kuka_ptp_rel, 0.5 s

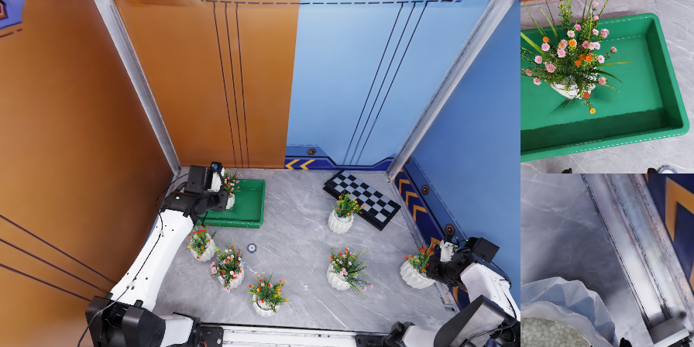R joints -44 76 44 -36 -1 -20, 210 -504 84, 29 -25 -92, -43 -90 11, 11. L joints -10 80 78 -46 1 0, 375 242 258, 65 -12 -75, -17 -99 1, 43. Camera -65 74 852, 68 4 -73, 4 -100 -1

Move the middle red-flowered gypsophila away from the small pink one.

R: PTP_REL {A1 0.01, A2 1.34, A3 -2.00, A4 2.54, A5 0.44, A6 0.41}
R: GRIP(0.0)
L: GRIP(43.8)
